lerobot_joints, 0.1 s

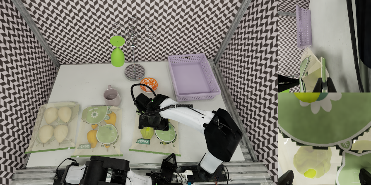R joints 47 98 71 -61 -1 53, 208 -73 83, 0 3 -100, -10 -99 -3, 94. L joints -99 128 65 19 -64 42, 76 -166 36, 83 -45 -31, -33 4 -94, 9. Camera -88 -14 861, 55 0 -83, -2 -100 -2
{"right_j1.pos": 47.3, "right_j2.pos": 97.7, "right_j3.pos": 71.2, "right_j4.pos": -61.5, "right_j5.pos": -1.2, "right_j6.pos": 53.3, "right_grip.pos": 100, "left_j1.pos": -99.4, "left_j2.pos": 128.2, "left_j3.pos": 64.5, "left_j4.pos": 19.3, "left_j5.pos": -64.2, "left_j6.pos": 42.2, "left_grip.pos": 9}

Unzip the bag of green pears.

{"right_j1.pos": 47.2, "right_j2.pos": 100.3, "right_j3.pos": 68.4, "right_j4.pos": -61.3, "right_j5.pos": -0.8, "right_j6.pos": 53.5, "right_grip.pos": 100, "left_j1.pos": -99.5, "left_j2.pos": 126.3, "left_j3.pos": 61.3, "left_j4.pos": 19.8, "left_j5.pos": -64.2, "left_j6.pos": 41.6, "left_grip.pos": 4}
